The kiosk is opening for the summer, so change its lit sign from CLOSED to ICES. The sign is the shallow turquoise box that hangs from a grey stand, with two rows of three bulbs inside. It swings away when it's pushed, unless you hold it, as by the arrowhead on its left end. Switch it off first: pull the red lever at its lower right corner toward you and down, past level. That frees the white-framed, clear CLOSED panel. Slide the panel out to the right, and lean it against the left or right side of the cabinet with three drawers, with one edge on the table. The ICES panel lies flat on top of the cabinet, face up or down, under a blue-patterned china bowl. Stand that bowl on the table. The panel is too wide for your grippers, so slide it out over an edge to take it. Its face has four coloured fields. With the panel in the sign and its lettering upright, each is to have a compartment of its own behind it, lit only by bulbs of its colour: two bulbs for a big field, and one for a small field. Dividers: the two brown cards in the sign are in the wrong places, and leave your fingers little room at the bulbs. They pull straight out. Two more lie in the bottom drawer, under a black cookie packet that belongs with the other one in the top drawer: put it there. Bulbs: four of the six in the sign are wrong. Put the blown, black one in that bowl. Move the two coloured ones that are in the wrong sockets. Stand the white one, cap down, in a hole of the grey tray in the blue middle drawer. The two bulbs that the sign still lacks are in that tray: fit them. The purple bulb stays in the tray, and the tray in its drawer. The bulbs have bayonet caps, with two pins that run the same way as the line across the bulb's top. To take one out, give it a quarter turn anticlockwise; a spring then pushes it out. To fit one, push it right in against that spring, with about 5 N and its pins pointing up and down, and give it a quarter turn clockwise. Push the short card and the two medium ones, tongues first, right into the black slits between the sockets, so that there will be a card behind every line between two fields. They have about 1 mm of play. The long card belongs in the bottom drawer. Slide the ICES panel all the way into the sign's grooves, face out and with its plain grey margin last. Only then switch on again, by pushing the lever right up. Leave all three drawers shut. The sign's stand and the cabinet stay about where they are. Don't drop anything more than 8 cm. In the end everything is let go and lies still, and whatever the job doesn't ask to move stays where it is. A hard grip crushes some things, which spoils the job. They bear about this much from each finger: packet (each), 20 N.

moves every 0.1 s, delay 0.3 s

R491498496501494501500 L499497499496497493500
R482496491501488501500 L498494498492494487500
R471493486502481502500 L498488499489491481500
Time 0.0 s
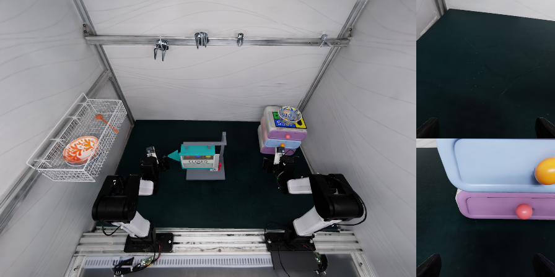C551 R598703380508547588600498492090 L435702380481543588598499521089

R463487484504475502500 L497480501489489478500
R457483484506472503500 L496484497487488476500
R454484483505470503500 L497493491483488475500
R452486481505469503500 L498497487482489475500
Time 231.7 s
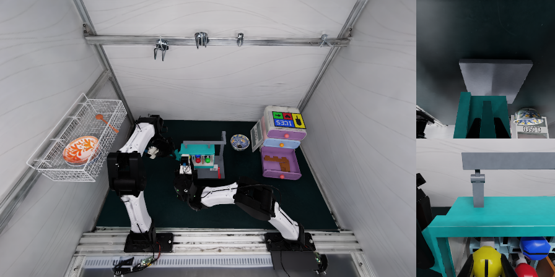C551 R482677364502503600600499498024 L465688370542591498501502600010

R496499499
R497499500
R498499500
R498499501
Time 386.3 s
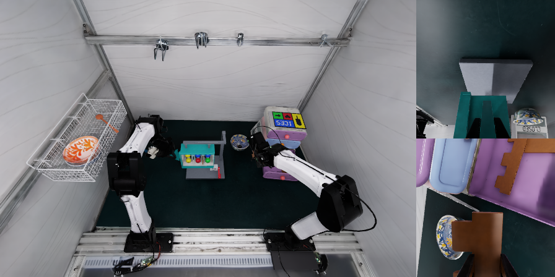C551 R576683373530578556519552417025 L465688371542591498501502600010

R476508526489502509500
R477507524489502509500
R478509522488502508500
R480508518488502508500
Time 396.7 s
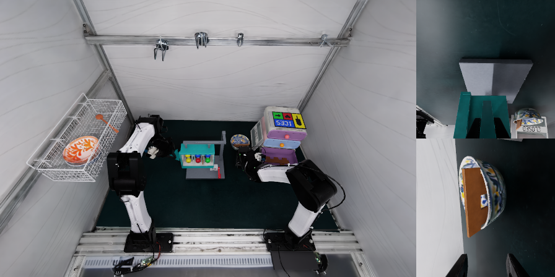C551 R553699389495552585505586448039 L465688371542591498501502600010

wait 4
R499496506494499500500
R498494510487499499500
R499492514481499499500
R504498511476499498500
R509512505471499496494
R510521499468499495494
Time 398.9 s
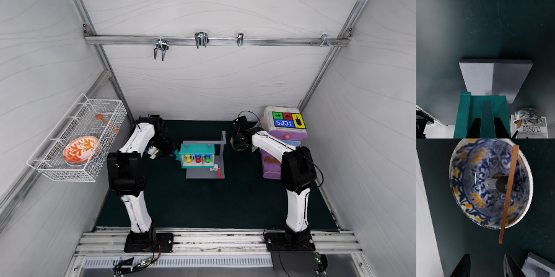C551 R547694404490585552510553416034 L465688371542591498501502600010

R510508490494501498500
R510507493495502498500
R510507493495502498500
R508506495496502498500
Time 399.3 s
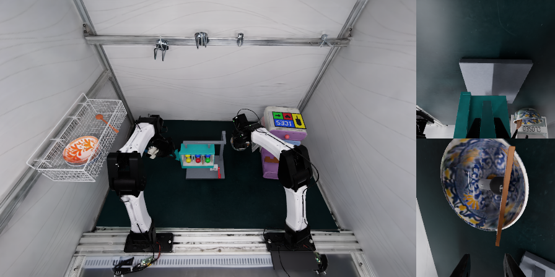C551 R547696404490588546510547412034 L465688371542591498501502600010

R506504497498501499500
R502503498
R501502499
R501502499
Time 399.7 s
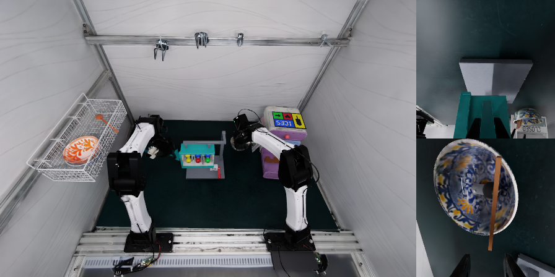C551 R549697402492590543510544411034 L465688371542591498501502600010

R500502499
R501502499
hold
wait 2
R499498502
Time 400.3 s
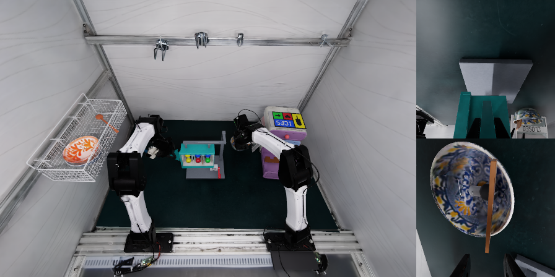C551 R550697402492590542510543410034 L465688371542591498501502600010

R499498502
R500498501
R500498501
hold
hold
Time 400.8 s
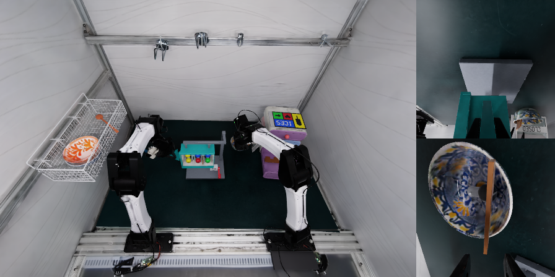C551 R550698402492590542510543410034 L465688371542591498501502600010

R501503503495503499489
R501506506491505498489
R502507506491505497494
R503512501491504497500
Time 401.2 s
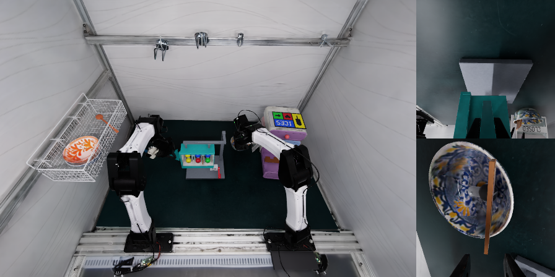C551 R550698402492590542510543410032 L465688371542591498501502600010

R505514494492503497500
R504511497494502498500
R503510500496502498500
R502509502498501499500
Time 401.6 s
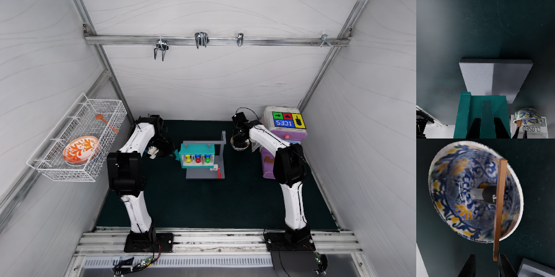C551 R549699405494592538507538408024 L465688371542591498501502600010

R501509503
R501507502
R501506502
R501506501498501499476
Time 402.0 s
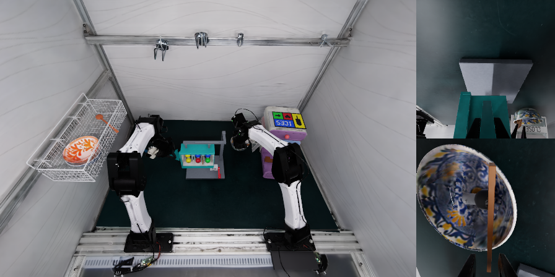C551 R550702404495594535507535407024 L465688371542591498501502600010

R501506501498501499476
R501506501498501499492
R501505501
R501505500
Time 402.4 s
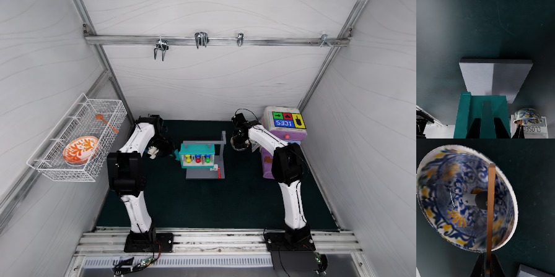C551 R550702405495594535506535407003 L465688371542591498501502600010

R502505499
R502505498
R502505498
R502505498
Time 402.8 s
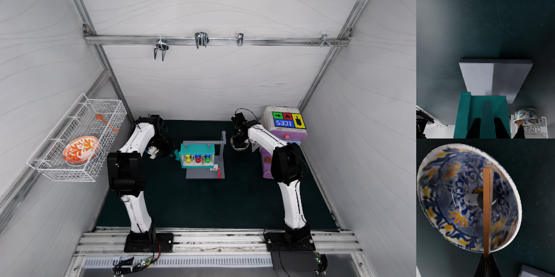C551 R550702405495594535506535407003 L465688371542591498501502600010

R502505498
R502505498
R502505498
R502505498
R502505498
R502505498
R502504498
R501504498
R501504498
R502504498
R502504498499500499514
R501504498499500499507
R501504498
R498491501
R496483504505499502500
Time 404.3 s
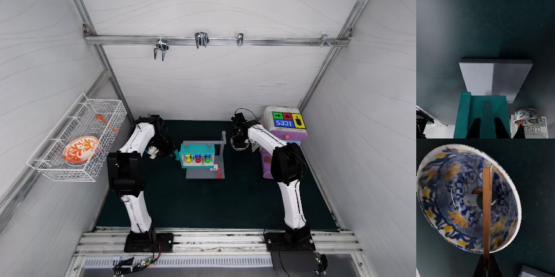C551 R550704405497594533506533406009 L465688371542591498501502600010

R495484504505499503500
R495484504504499503500
R495485504504499503500
R495486504504499502500
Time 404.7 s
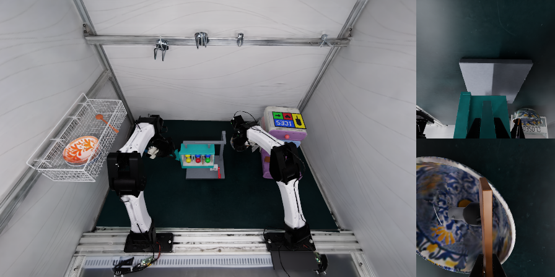C551 R551708404499595530506530405009 L465688371542591498501502600010

R495489504504499502500
R496492504503499502500
R497493504502499502500
R497493502
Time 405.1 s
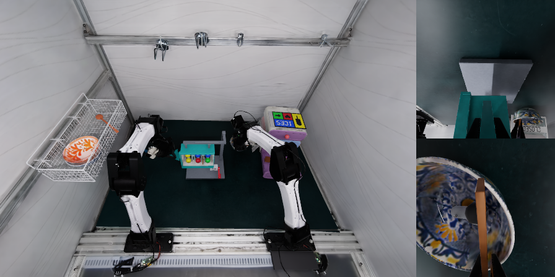C551 R551707404498595531506532405009 L465688371542591498501502600010

R496493502502499502491
R496493502502499502491
R496494501
R497494501
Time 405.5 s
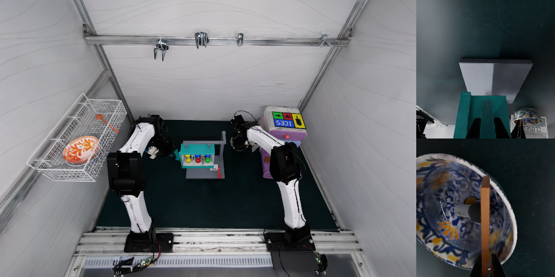C551 R551707405498595532506532406006 L465688371542591498501502600010

R498494501
R498494501
R498495501
R499497501
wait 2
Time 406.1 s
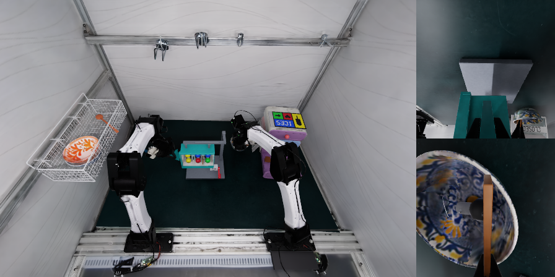C551 R551706405497594533506533406004 L465688371542591498501502600010

hold
hold
R500500500500500499514
R500500500500500499507
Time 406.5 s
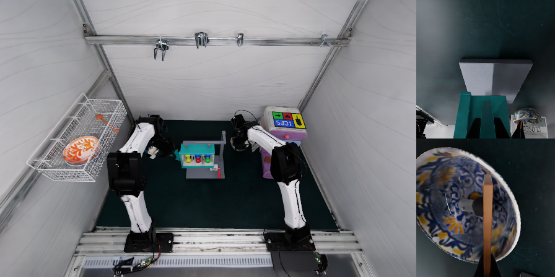C551 R550705405496594534506534406004 L465688371542591498501502600010

hold
hold
hold
hold
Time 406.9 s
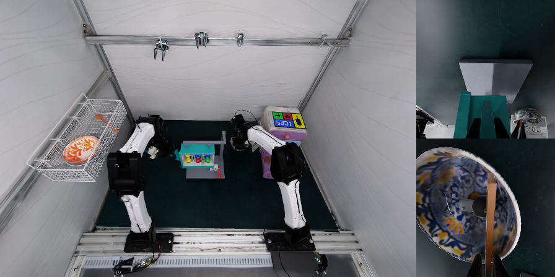C551 R550705405496594534506534406010 L465688371542591498501502600010

hold
R501497499
R501494498
R502491497
R502488497
R501487498
R500489499
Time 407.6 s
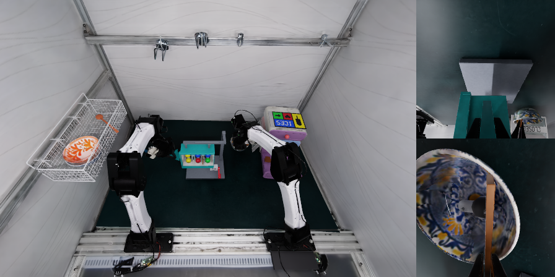C551 R551705405497594533506534406010 L465688371542591498501502600010

R500491500501500500490
R500493501501500501490
R499493501
R499493501
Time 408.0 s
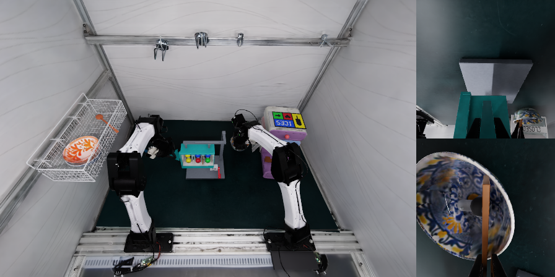C551 R551704404497594533506533406007 L465688371542591498501502600010

R499494500
R499495501
R499496501
R498498500
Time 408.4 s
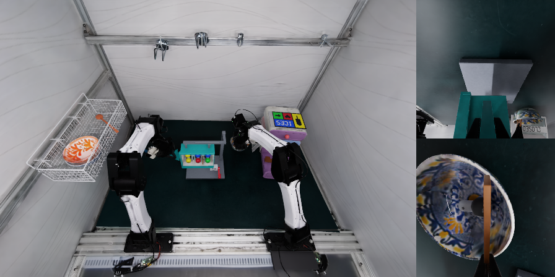C551 R551703404497594533506533406003 L465688371542591498501502600010

hold
hold
hold
R500493498
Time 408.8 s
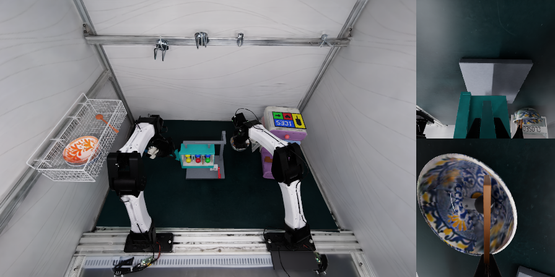C551 R551702404497594534506534406003 L465688371542591498501502600010

R500485497
R500477496
R500472495
R501473488503500500498
R501478481506499500498
R501483469512498501498
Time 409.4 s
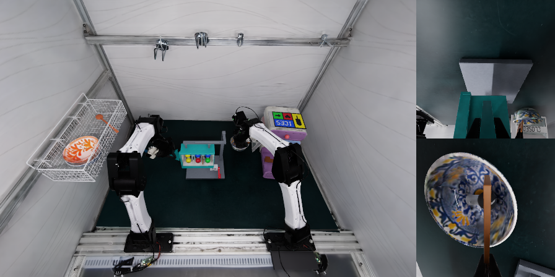C551 R551698404496594534506535406003 L465688371542591498501502600010

R498486464518497502498
R496491479517498502498
R494486487522498503498
R494485490525498504498
